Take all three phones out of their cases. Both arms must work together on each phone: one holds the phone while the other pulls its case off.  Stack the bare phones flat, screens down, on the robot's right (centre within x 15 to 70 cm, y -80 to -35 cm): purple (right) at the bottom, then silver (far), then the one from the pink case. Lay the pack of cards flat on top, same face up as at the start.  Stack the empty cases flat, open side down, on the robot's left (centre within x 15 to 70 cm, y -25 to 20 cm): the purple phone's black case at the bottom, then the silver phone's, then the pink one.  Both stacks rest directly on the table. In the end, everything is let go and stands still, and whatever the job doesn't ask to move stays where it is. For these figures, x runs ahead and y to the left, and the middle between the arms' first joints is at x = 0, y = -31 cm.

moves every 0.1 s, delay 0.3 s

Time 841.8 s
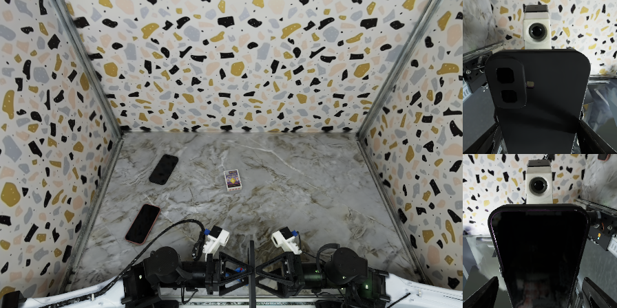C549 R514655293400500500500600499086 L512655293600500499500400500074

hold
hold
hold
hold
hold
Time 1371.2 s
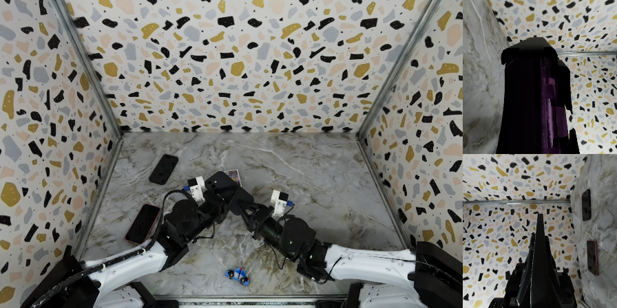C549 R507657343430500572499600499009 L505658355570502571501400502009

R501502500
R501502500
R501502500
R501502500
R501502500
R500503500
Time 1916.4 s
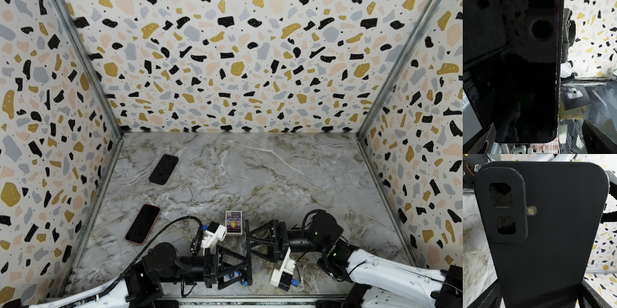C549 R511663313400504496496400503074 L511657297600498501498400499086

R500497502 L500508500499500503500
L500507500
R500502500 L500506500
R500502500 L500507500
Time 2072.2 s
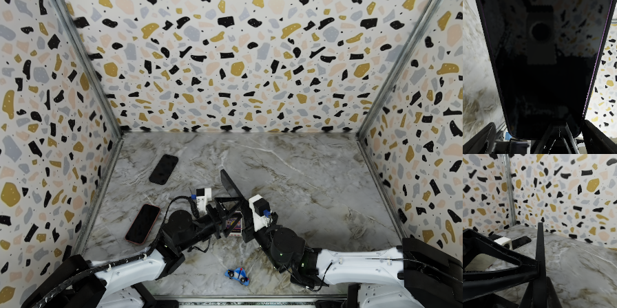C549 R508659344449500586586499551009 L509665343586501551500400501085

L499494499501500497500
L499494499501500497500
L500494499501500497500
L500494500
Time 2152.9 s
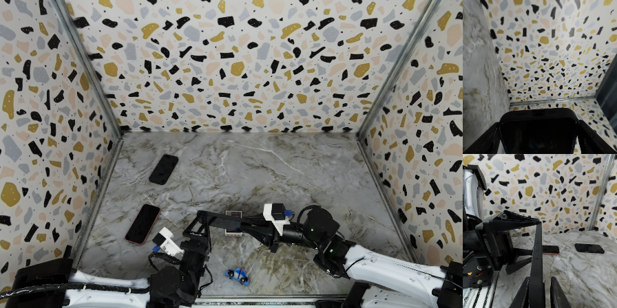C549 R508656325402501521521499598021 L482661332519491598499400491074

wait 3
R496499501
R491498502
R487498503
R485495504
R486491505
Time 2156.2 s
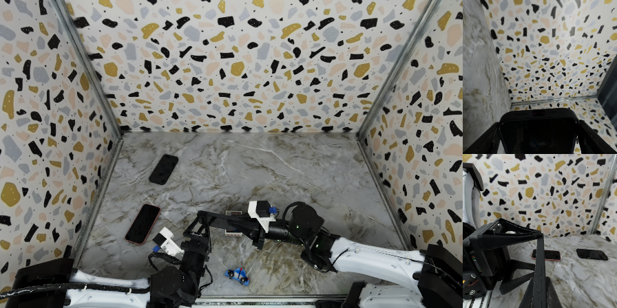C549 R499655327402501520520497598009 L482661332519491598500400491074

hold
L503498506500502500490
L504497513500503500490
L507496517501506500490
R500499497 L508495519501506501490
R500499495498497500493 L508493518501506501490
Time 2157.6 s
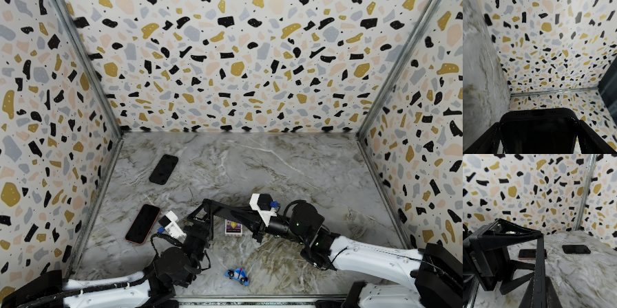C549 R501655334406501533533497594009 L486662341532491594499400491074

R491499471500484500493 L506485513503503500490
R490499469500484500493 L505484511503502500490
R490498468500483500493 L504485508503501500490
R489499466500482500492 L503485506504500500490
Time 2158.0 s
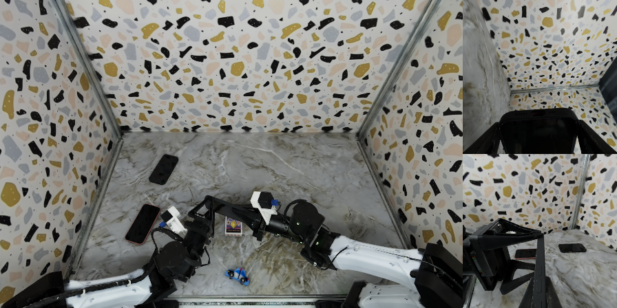C549 R502655336407501536536498593009 L487662344536492593499400492074

R489498466500481500493 L502484505504499500490
R489498466500481500492 L502484505504499500490
R488498465501481500493 L502484505504499500490
R488498465501481500493 L502484505504499500490
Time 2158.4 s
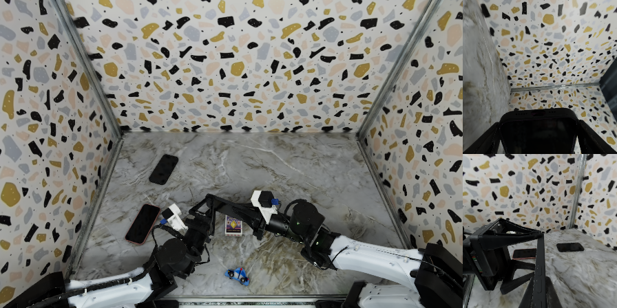C549 R502656337407501538538499593009 L487662345537492592498400493074

R489498465501481500492 L502484505504499500490
R489498465501481500492 L502483505504499500490
R489498465501481500493 L502484505504499500490
R489498465501481500492 L502484505504499500490
R489498465501481500492 L502484505504499500490
R489498465501481500492 L502484505504499500490
R488498465501481500492 L502484505504499500490
R488498465501481500492 L504482509504501500490
R489498465501481500493 L506482513504503500490
R488498465501481500493 L509481517505504501490
R487498463501480500492 L509480518505504501490
R486498460501478500492 L507480514505503500490
R484498457502477500493 L507480513506503500490
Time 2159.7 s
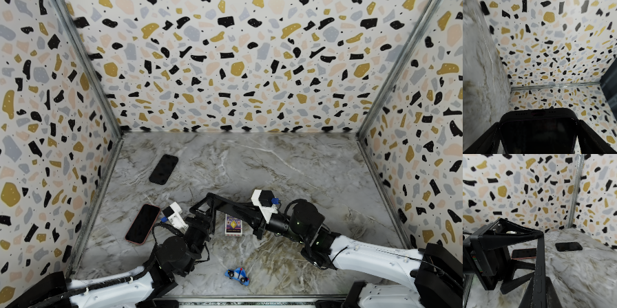C549 R503656338408501540540499592009 L488662346540493592498400493074

R483498455502476500492 L507479513506502500490
R483498454502475500492 L508478514506503500490
R482497452502474500492 L508477514506503500490
R481497450502473500492 L508477514507503500490
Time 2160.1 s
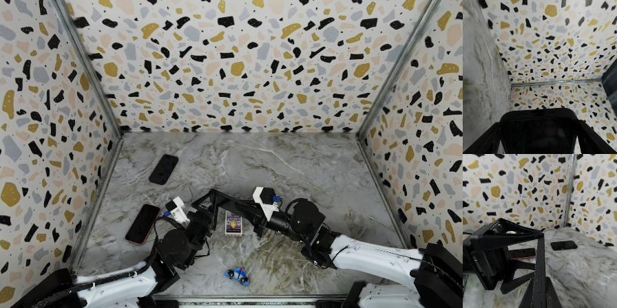C549 R504656340410501544544500590009 L490662349544494590498400494074

R480497448503472500492 L508476513507503500490
R479497446503471500492 L507476512507502500490
R478496445503470500492 L506476510508501500490
R477496443503469500492 L505478508507500501490
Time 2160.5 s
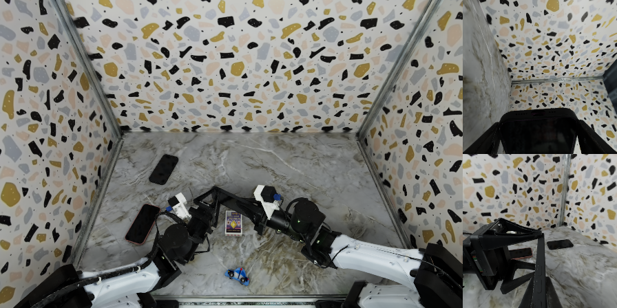C549 R505656342412502547547501588009 L491662352547494588498400495074

R477496443504469500492 L504478507507499501490
R476495442504468500492 L504478507507499501490
R476495442504468500492 L504478507507499501490
R476495442504468500492 L504477507507499501490
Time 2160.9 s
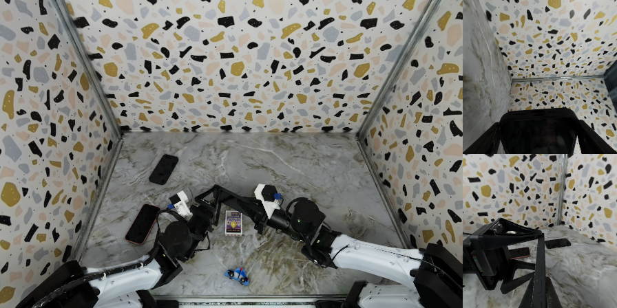C549 R506656343413502549549501587009 L492663353549495587498400495074

R476495442504468500492 L504477507507499501490
R476495442504468500492 L504477507507499501490
R476495442504468500492 L504477507507499501490
R476495442504468500492 L504477507507499501490
R476495442504468500492 L504477507507499501490
R476495442504468500492 L504478507507499501490
R476495442504468500492 L504477507507499501490
R476495442504468500492 L500500500500500500490
R476495442504468500492
R476495442504468501492
R476493442505468501492 L500497501
R477492443505469501492 L500495501
R477491443506469501492 L500495501
R477491443506468502492 L500495501
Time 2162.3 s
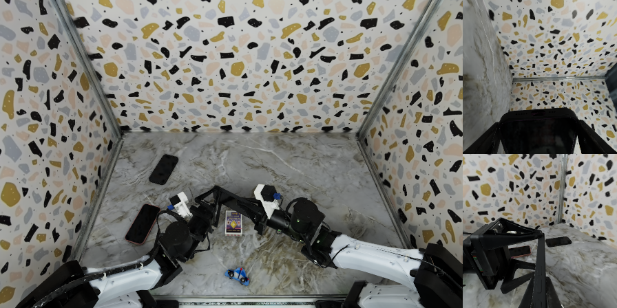C549 R506657343413504549549502587009 L492664353549496587497400497074

R477491443506468502492 L500494501
R477491443506469502492 L500494501
R477491443506469502492 L501493504502498501490
R477490443506468502492 L501493506502497501490
R477491443506468502492 L501492509501496501490
R476490443506468502492 L500491512501495501490
R476490443507468502492 L501490514500494502490
R476489442507468502492 L501489516500493502490
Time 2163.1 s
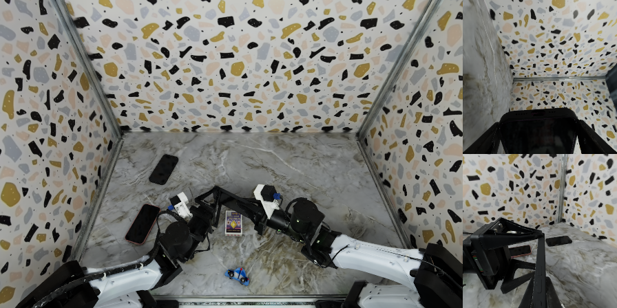C549 R506658343413504549549503587009 L492665353549497587497400498074

R476489442507468502492 L501488515501493502490
R475489441508468502492 L500487514502494501490
R475489440509467502492 L500486512503494501490
R475489440509467502492 L500485511503495501490
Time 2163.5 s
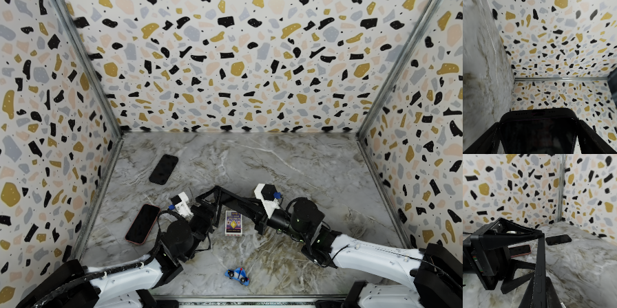C549 R506658344413505549549505587009 L492665353549499587498400500074

R475489440509467502492 L500485511503495501490
R475489440509467502492 L500485511503495501490
R474489440509467502492 L500487512503495501490
R474489439509467502492 L500487512503495501490
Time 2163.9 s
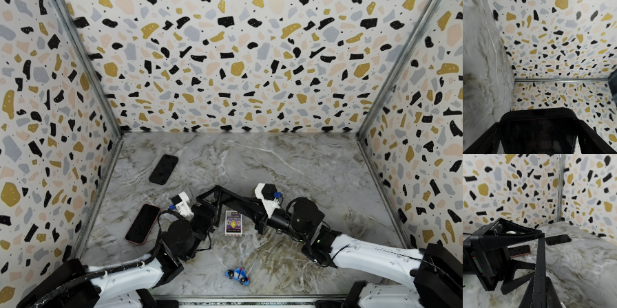C549 R506658344413505550550505587009 L492665354548499588498400500074

R474489439509467502492 L500486511503495501490
R474489440509467502492 L499485511503495500490
R474489440509467502492 L499485511503495500490
R474489439509467502492 L499486511503495501490
R474489439509467502492 L499486511503495501490
R474489439509467502492 L500488512502495501490
R474489440509467502492 L502490514501495501490
R474489440509467502492 L503491514501496500490
R474489439509467502492 L503490515501497500490
R474488438510466502492 L503490513501497500490
R473487438510466502492 L502488513502497500490
R473487437510466502492 L501487512502496500490
R473486437511465502492 L501487512502497500490
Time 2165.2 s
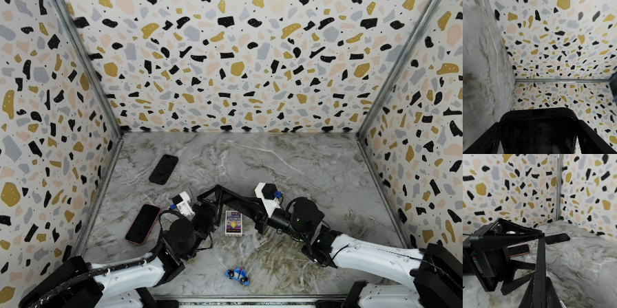C549 R507658345414506551551506586009 L493666354548500588497400501074

R473486437511465502492 L501487512503496500490
R473486437511465502492 L501487512502496501490
R472485436511465502492 L501487512503496501490
R472485436511465502492 L501486511503496501490
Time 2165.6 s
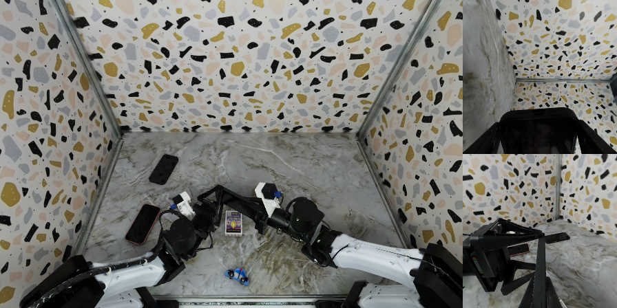C549 R507659345414506551551507586009 L493666355548501588497400502074

R472485436511465502492 L501488512502496501490
R472485436511465502492 L501487511503496501490
R472485436511465503492 L501488512503496501490
R472485436511465503492 L501488512503496501490
R472485436511465503492 L501486511503496501490
R472485436511465503492 L500485511503496500490
R472485436511465503492 L500486511503496501490
R472485436511465503492 L501488511503496501490
R472484436511465503492 L501488512502496501490
R472484436511465503492 L501488512502496501490
R472485436511465503492 L501487511503496501490
R472485436511465503492 L501488511502496501490
R472484436511465503492 L502489512502497501490
R472484436511465503492 L503490513501498501490
R472484436511465503492 L504491514
R472484436511465503492 L505491514501499500490
R472484435512464503492 L505490513
R471484435512464503492 L504488512
R471483434512464503492 L503487512
R471483434512463503492 L503487511
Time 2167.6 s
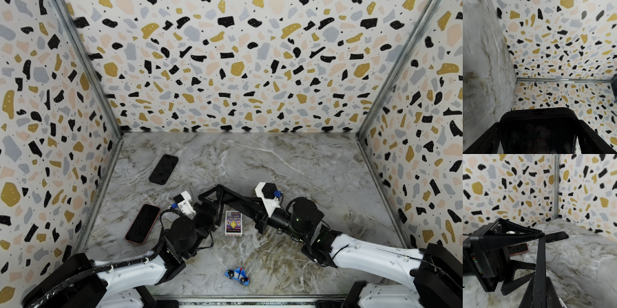C549 R507659345415507552553507585009 L494667355549501587497400503074

R471482434512463503492 L503487511
R470482434513463503492 L503488511
R470482433513463503492 L503488511502498500490
R470481433513463504492 L503488511502498501490
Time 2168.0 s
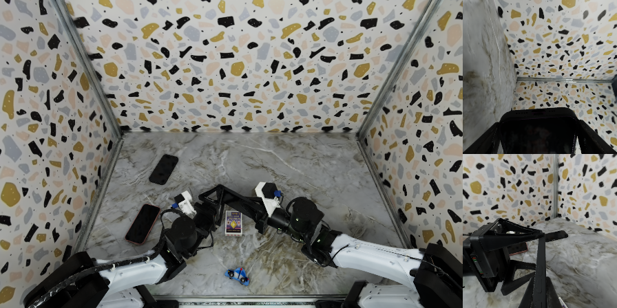C549 R507660346415508553553507584009 L494667356549502587497400504074

R470481433513463504492 L503488511502498501490
R470481433513463504492 L503488511502498501490
R470481433513463504492 L503488511502498501490
R470481433513463504492 L503488511502498501490
R470481433513463504492 L503488511502498501490
R470481433513463504492 L504489512
R470481433513463504492 L505490513502499500490
R470481433513463504492 L505491513
R470481433513463504492 L506490513502500499490
R470481433513462504492 L505488513
R469480432513462504492 L504488512
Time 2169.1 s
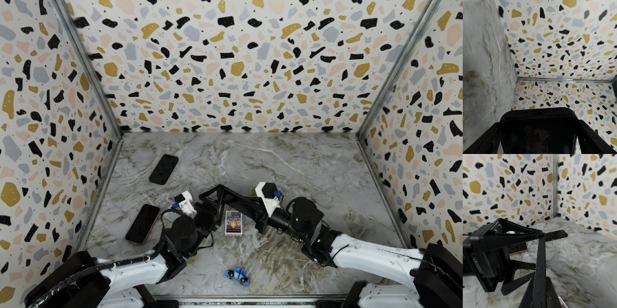C549 R508660346416508553554508584009 L494668356549502587497400504074

R469479431513462504492 L504488511
R468478431514461505492 L503489511
R468478431514461505492 L503489511
R468478431514461505492 L503489511
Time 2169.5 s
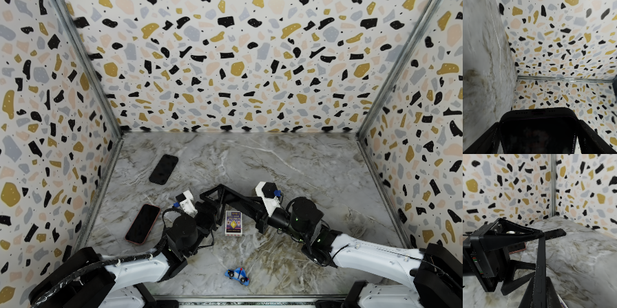C549 R508661346416509554555508583009 L495668357551502586496400505074

R468478431514461505492 L503489511
R468478431514461505492 L503489511
R468478431514461505492 L503488511
R468478431514461505492 L503489511
R468478431514461505492 L503489511
R468478431514461505492 L503489511
R468478431514461505492 L503489511
R468478431514461505492 L504489512
R468478431514461505492 L505490513502499500490
R468478431514461505492 L506491513
R468478430514461505492 L506491514502499499490
R468477429514461505492 L506490513
R467476429514460505492 L505489512
R467475429514460506492 L504488512
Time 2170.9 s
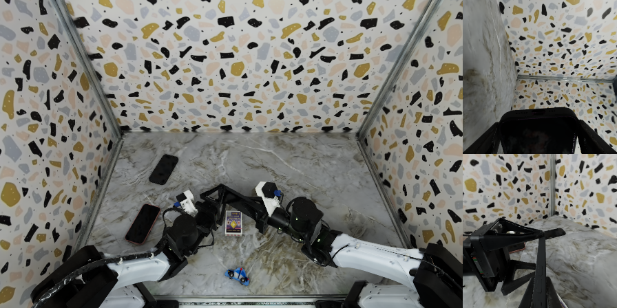C549 R508661347417510554555508583009 L495669357551502586496400506074

R467475428514460506492 L504488512
R467475428514460506492 L504488511
R467475428514460506492 L504488511
R467475429514460506492 L504488511
R467475429514460506492 L504488511
R467475428514460506492 L504488511
R467475428514460506492 L504488511
R467475428514460506492 L504488511
R467475428514460506492 L504488511
R467475428514460506492 L504488511
R467475428514460506492 L505489512502499500490
R467475428514460506492 L506490513
R467475428514460506492 L507491513502500499490
R467475428514460506492 L507492514
R466474428514459506492 L506490513
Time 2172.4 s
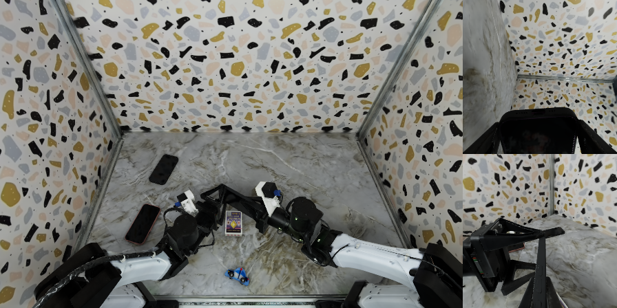C549 R509662347417510555556508583009 L496670357552503586495400506074

R466473427515459507492 L505489512
R465472426515458507492 L505488511
R465472426515458507492 L505488512
R465472426515458507492 L505488512
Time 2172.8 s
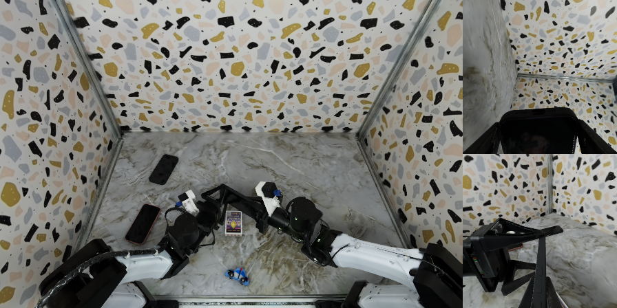C549 R509662347418512556557508582009 L496670358553503585494400507074

R465472426515458507492 L505488512
R465472426515458507492 L505488511
R465472426515458507492 L505488512
R465472426515458507492 L505488511
R465472426515458507492 L505488511
R465472426515458507492 L505488511
R465472426515458507492 L505488511
R465472426515458507492 L505488511
R465472426515458507492 L506490513502499500490
R465472426515458507492 L508492514502500499490
R465472426515458507492 L508491514
R465471426515458507492 L507490513
R464470425515457508492 L506489512
R464470425515457508492 L505489512
R464470425515457508492 L505489512
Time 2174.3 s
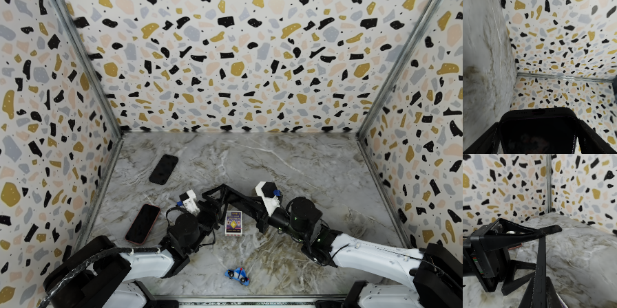C549 R509663348419512557558507581009 L497671358553502585493400507074

R464470425515457508492 L505489512
R464470425515457508492 L505489512
R464470425515457508492 L505489512
R464470425515457508492 L506489512
R464470425515457508492 L505489512
R464470425515457508492 L505489512
R464470425515457508492 L505489512
R464470425515457508492 L505489512
R464470425515457508492 L507490513502500499490
R464470425515457508492 L508492514
R464470425515457508492 L507492514
R463469424515457508492 L507491513
R463468423515456509492 L506489512
R462468423515456509492 L506489512
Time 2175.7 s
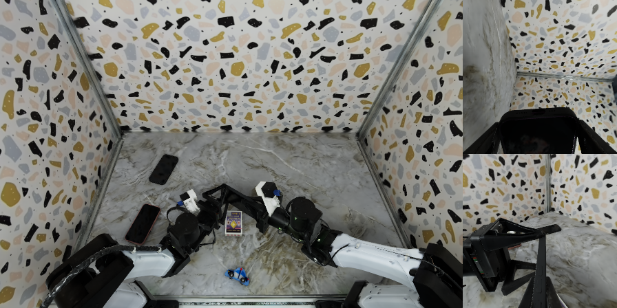C549 R510663348419513557558507581009 L497672359554502584493401507074

R462468423515456509492 L506489512
R463468423515456509492 L506489512
R462468423515456509492 L506490512
R462468423515456509492 L506489512
R462468423515456509492 L506489512
R463468423515456509492 L506489512
R462468423515456509492 L506489512
R462468423515456509492 L506489512
R463468423515456509492 L506490512
R463468423515456509492 L507491513
R462468423515456509492 L508492514502500499490
R462468423515456509492 L508492513
R462467423515456509492 L507491513
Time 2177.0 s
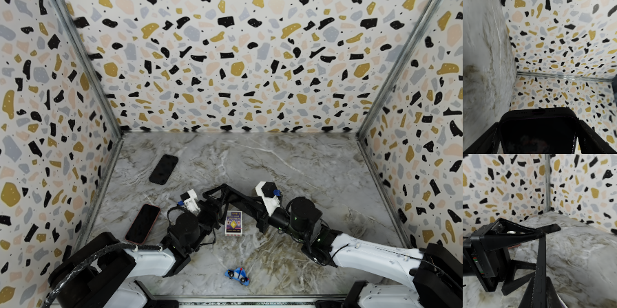C549 R510663348419513557559507581009 L497672359554502584492401507074

R462467422515455509492 L507490512
R462466422515455510492 L507490512
R462467422515455510492 L507490512
R462466422515455510492 L507490512
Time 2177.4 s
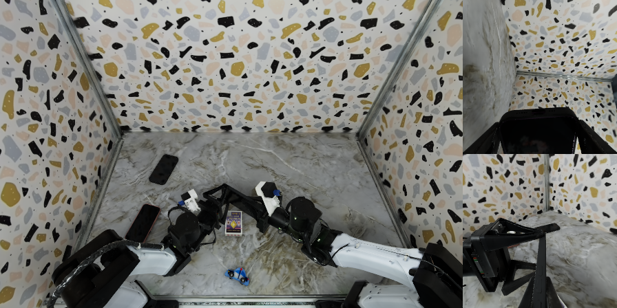C549 R510664349420514558559506580009 L498672359555501584492401507074

R462466422515455510492 L507490512
R462466422515455510492 L507490512
R462466422515455509492 L506490512
R462466422515455510492 L507490512
R462466422515455510492 L507490512
R462466422515455510492 L506490512
R462466422515455510492 L507490512
R462466422515455510492 L507491513
R462466422515455510492 L508492514502500499490
R462466422515455510492 L508492513
R461466422515455510492 L507491513
R461465421515455510492 L507490512
R461465421515455510492 L507490512
R461465421515455510492 L507490512
R461465421515455510492 L507490512
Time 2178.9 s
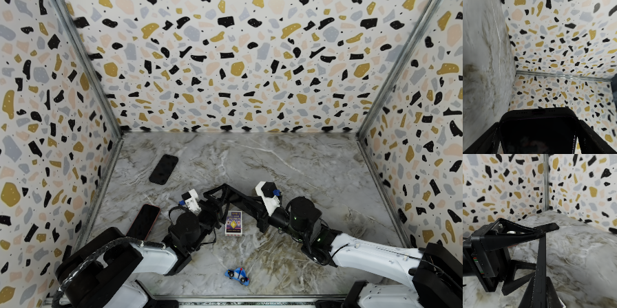C549 R510664349420514558560506580009 L498673360555501583491401507074

R461465421514455510492 L507490512
R461465421514455510492 L507490512
R461465421515455510492 L507490512
R461465421515455510492 L507490512
R461465421514455510492 L507490512
R461465421515455510492 L507490512
R461465421515455510492 L507490512
R461465421515455510492 L507491513
R461465421515455510492 L508492514
R461465421515455510492 L508492514
R461465421514455510492 L508491513
R460464420514454511492 L507491513
R460464420514454511492 L507491513
R460464420514454511492 L507491513
R460464420514454511492 L507490513
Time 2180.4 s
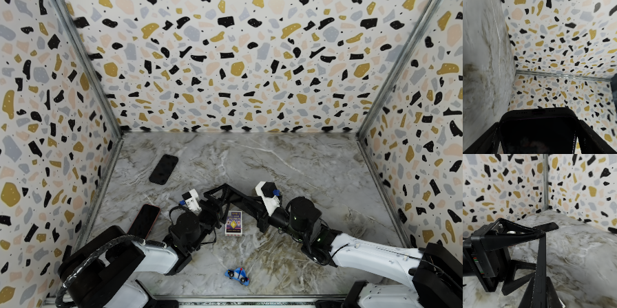C549 R510664349420515559560506580009 L498673360556501583491401507074

R460464420514454511492 L507491513
R460464420514454511492 L507491513
R460464420514454511492 L507490513
R460464420514454511492 L507491513
R460464420514454511492 L507490513
R460464420514454511492 L507491513
R460464420514454511492 L507491513
R460464420514454511492 L508491513502500500490
R460464420514454511492 L508492513
R460464420514454511492 L508492513
R460464420514454511492 L508491513
R460464420514454511492 L508491513
R460464420514454511492 L508491513
R460463420514454511492 L508491513
R460463420514454511492 L507491512
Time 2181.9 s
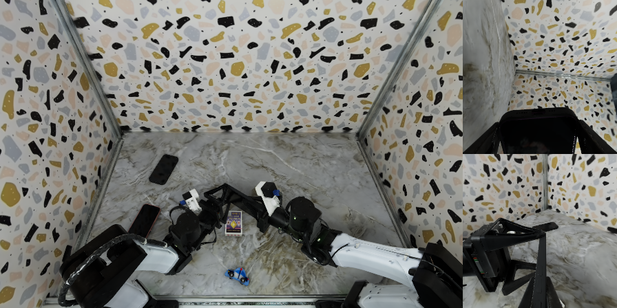C549 R510665349421515559560506580009 L499673360556500583490401507074

R460463420514454511492 L507491512
R460464419514454511492 L507491512
R460463420514454511492 L507491512
R460464420514454511492 L507491512
R460464419514454511492 L507491512
R460463420514454511492 L507491512
R460463420514454511492 L507491512
R460464420514454511492 L508491513
R460463419514454511492 L508492513502500499490
R460463420514454511492 L508492513
R460463419514454511492 L508492513
R459462419514453511492 L508490513
R459462419514453512492 L507490513
R459462419514453512492 L507490513
R459462419514453512492 L507490513
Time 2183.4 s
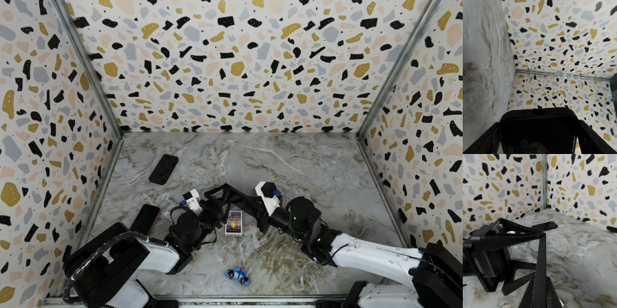C549 R511665349421515559561505579009 L499674361556500583490401507074

R459462419515453512492 L507490513
R459462419515453512492 L507490513
R459462419514453512492 L507490513
R459462419514453512492 L507490513
R459462419515453512492 L507490513
R459462419515453512492 L507490513
R459462419514453512492 L507490513
R459462419514453512492 L508491513
R459462419514453512492 L508492514
R459462419515453512492 L508492514
R459462419514453512492 L508492513
R459461418514453512492 L508491513
R459461418514453512492 L508491513
R459461418514453512492 L508491513
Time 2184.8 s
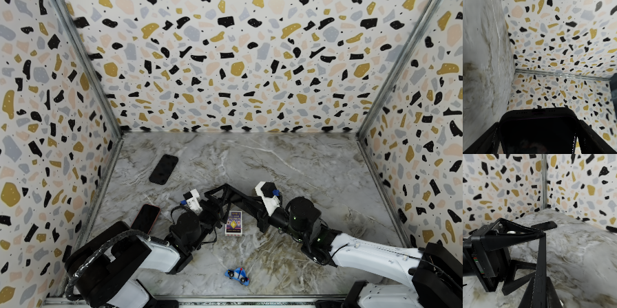C549 R511665349421516560561505579009 L499674361557500582489401507074

R459461418514453512492 L508491513
R459461418514453512492 L508491513
R459461419514453512492 L508491513
R459461418514453512492 L508491513
R459461418514453512492 L508491513
R459461419514453512492 L508491513
R459461418514453512492 L508491513
R459461418514453512492 L508491513
R459461418514453512492 L508491513
R459461418514453512492 L508492514502500500490
R459461418514453512492 L508492514
R459461418514453512492 L508492513
R458461418514453512492 L508492513
R458461418514453512492 L508491513
R458461418514453512492 L508491513
R458461418514452512492 L508491513
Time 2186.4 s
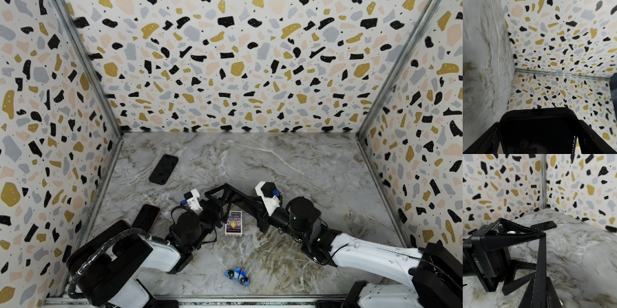C549 R511665350422516560561505579009 L499674361557500582489401507074

R458461418514452512492 L508491513
R458461418514452512492 L508491513
R458461418514452512492 L508491513
R458461418514453512492 L508491513
R458461418514452512492 L508491513
R458461418514452512492 L508491513
R458461418514452512492 L508491513
R458461418514453512492 L508492513
R458461418514452512492 L508492514
R458461418514452512492 L508492514
R458461418514452512492 L508492513
R458461418514452512492 L508492513
R458461417514452512492 L508492513
R458461417514452512492 L508492513
R458461418514452512492 L508492513
R458461418514452512492 L508492513
R458461418514452512492 L508492513
R458461417514452512492 L508492513
R458461417514452512492 L508492513
R458461418514452512492 L508492513
R458461418514452512492 L508492513
R458461417514452512492 L508492513
R458461417514452512492 L508492513
R458461418514452512492 L509491514
R458461418514452512492 L509492514
R458460417514452512492 L509492514
R458460417514452512492 L508492513
R458461417514452512492 L508491513
R458460417514452512492 L508491513
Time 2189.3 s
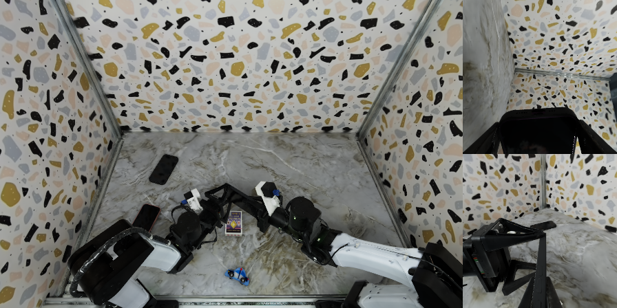C549 R511665350422516560561505579009 L499674361557499582489401507074

R458460417514452512492 L508491513
R458461417514452512492 L508492513
R458461417514452512492 L508491513
R458461417514452512492 L508492513
R458461417514452512492 L508492513
R458460417514452512492 L508491513
R458460417514452512492 L508491513
R458460417514452512492 L508491513
R458461417514452512492 L508492513
R458461417514452512492 L509492513501500500490
R458461417514452512492 L509492513
R458461417514452512492 L509492514
R458460417514452512492 L509492514
R458460417514452512492 L509492513
R458460417514452512492 L509492513
R458460417514452512492 L509492513
R458460417514452512492 L508492513
R457461417514452512492 L508492513
R458461417514452512492 L509492513
R458460417514452512492 L508492513
R458461417514452512492 L508492513
R458461417514452512492 L508492513
R458461417514452512492 L508492513
R458461417514452512492 L509492513
R458460417514452512492 L508492513
R458461417514452512492 L509492513
R458460417514452512492 L508492513
R458461417514452512492 L509492513
R458461417514452512492 L509492513
R457460417514452512492 L509492513
R457460417514452512492 L508492513
R458461417514452512492 L508492513
R458460417514452512492 L509492513
R458460417514452512492 L509492513
R458460417514452512492 L508492513
R458461417514452512492 L508492514
R458460417514452512492 L509492513
R457460417514452512492 L509492513
R458461417514452512492 L508492513
R458460417514452512492 L509492513
R458460417514452512492 L509492513
R458460417514452512492 L509492513
R457460417514452512492 L509492513
R457460417514452512492 L509492513
R458461417514452512492 L509492513
R458460417514452512492 L509492513
R458460417514452512492 L508492514
R457461417514452512492 L509492513
R457461417514452512492 L509492513
R458461417514452512492 L509492513
R458460417514452512492 L509492513
R457460417514452512492 L509492513
R457460417514452512492 L509492513
R458460417514452512492 L509492513
R458460417514452512492 L509492513
R458461417514452512492 L509491513
R457461417514452512492 L509491513
R457460417514452512492 L509492513
R458460417514452512492 L509492513
R458460417514452512492 L509491513
R457461417514452512492 L509492513
R457460417514452512492 L509492513
R458460417514452512492 L509492513
R458460417514452512492 L509492513
R457461417514452512492 L509492513
R457461417514452512492 L509492513
R458460417514452512492 L509492513
R458460417514452512492 L509492513
R457460417514452512492 L508492513
R457460417514452512492 L508492513
R458460417514452512492 L508492513
R458460417514452512492 L508492513
R457461417514452512492 L508492513
R457461417514452512492 L508492513
R458461417514452512492 L508492513
R458461417514452512492 L508492513
R458460417514452512492 L508492513
R458460417514452512492 L508492513
R458460417514452512492 L508492513
R458461417514452512492 L508492513
R457460417514452512492 L508492513
R457460417514452512492 L508492513
R458461417514452512492 L508492513
R458460417514452512492 L509492513
R458460417514452512492 L509492513
R458461417514452512492 L509492513
R458461417514452512492 L509492514
R457460417514452512492 L509492514
R457461417514452512492 L509492513
R457460417514452512492 L509492513
R457460417514452512492 L509492513
R457461417514452512492 L509492513
R457461417514452512492 L509492513
R457460417514452512492 L508492513
R457460417514452512492 L509492513
R457461417514452512492 L509492513
R457460417514452512492 L509492513
R457460417514452512492 L509492513
R457460417514452512492 L509492513
R458461417514452512492 L509492513
R457460417514452512492 L509492513
R457460417514452512492 L509492513
R457461417514452512492 L509492513
R457460417514452512492 L509492513
R457460417514452512492 L509492513
R457461417514452512492 L509492513
R457460417514452512492 L509491513
R457460417514452512492 L509491513
R457461417514452512492 L509492513
R457460417514452512492 L509491513
R457461417514452512492 L509492513
R457460417514452512492 L509491513
R457460417514452512492 L509492513
R457460417514452512492 L509492513
R457460417514452512492 L508492513
R457461417514452512492 L508492513
R457460417514452512492 L508492513
R457460417514452512492 L509492513
R457460417514452512492 L508492513
R457460417514452512492 L508492513
R457460417514452512492 L508492513
R457460417514452512492 L508492513
R457460417514452512492 L508492513
R457461417514452512492 L508492513
R457460417514452512492 L509492513
R457460417514452512492 L508492513
R457460417514452512492 L508492513
R457460417514452512492 L508492513
R457460417514452512492 L509492513
R457460417514452512492 L509492513
R457461417514452512492 L509492513
R457460417514452512492 L509492513
R457460417514452512492 L509492513
R457460417514452512492 L508492513
R457461417514452512492 L508492513
R457461417514452512492 L509492513
R457460417514452512492 L509492513
R457460417514452512492 L509492513
R457460417514452512492 L509492513
R457461417514452512492 L509492513
R457460417514452512492 L509492513
R457460417514452512492 L509492513
R457460417514452512492 L508492513
R457461417514452512492 L503489507502497501490
R457460417514452512492 L498486500503494502490
R457460417514452512492 L497486501503494502490
R458462417515452512492 L493486497503492502490
R460464419514453511492 L493487495503492502490
R461465420514454510492 L492487493503492502490
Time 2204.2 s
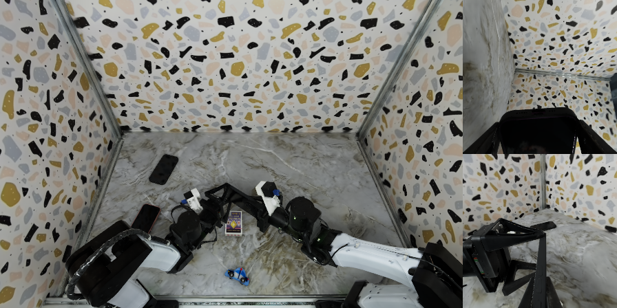C549 R511665349421515560561505579009 L499673361556500583490401507074

R463466423514456510492 L495489497503494501490
R465468426513458509492 L496489498503495501490
R467469428513459509492 L497490498503496501490
R467469429513459509492 L496489496503495501490
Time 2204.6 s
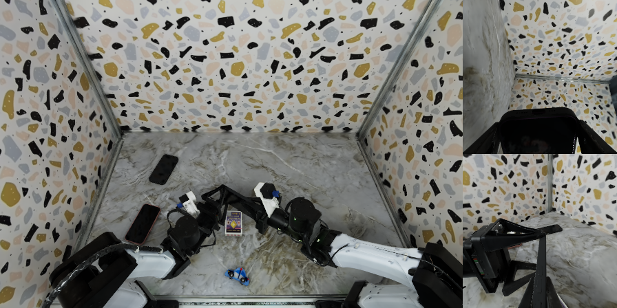C549 R509663347418513556557506582009 L496672358551500586491401505074

R469470430513460508492 L496489496504495501490
R470470432513461508492 L496489496504495501490
R471471434513462508492 L497488496504496501490
R472471435513463508492 L498488498504497501490
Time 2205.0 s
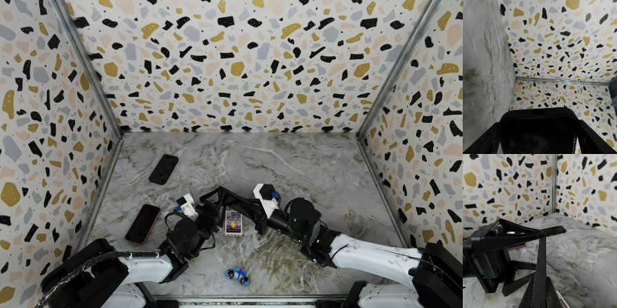C549 R507663346416512553554506584009 L495671356548500588492400505074

R473471436513464508492 L499489500504498501490
R473472438513465508492 L501490502504499500490
R474472438512465507492 L501491502503499500490
R474473438512465507492 L501490502503499500490
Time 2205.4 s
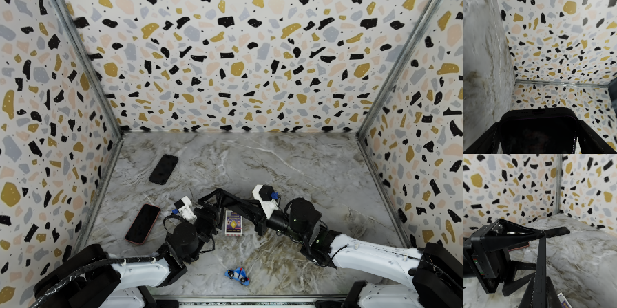C549 R507662344415511551552506585009 L493670354546500589492400504074

R474473438512465507492 L501491502503499500490
R474473438512465507492 L501491502503499500490
R474473438513465507492 L501491502504499500490
R474473438513465507492 L501491502504499500490
R474473438513465507492 L501491502503499500490
R474473438513465507492 L501491502503499500490
R474473438513465507492 L501491502504499500490
R474473438513465507492 L501491502504499500490
R474473438513465507492 L497488495504496501490
R474473438513465507492 L493486488505494502490
R474473439512466507492 L493486490505494502490
R476474442512468507492 L494485489505495502490
R479476447511470507492 L495486490505495502490
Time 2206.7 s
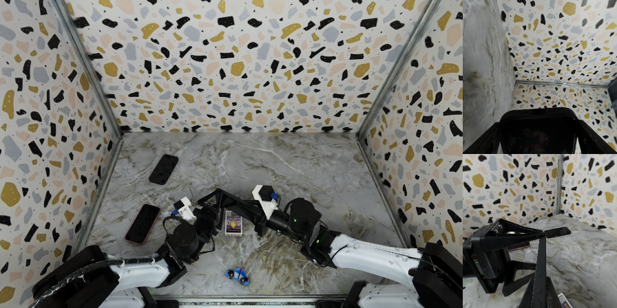C549 R506662344414511549550506586009 L493670353544500590493400504074

R480476448511471506492 L494486488505495502490
R482478451511473506492 L497487492504496502490
R484479454510474505492 L498488493504497502490
R485480456510476505492 L499489493504498501490
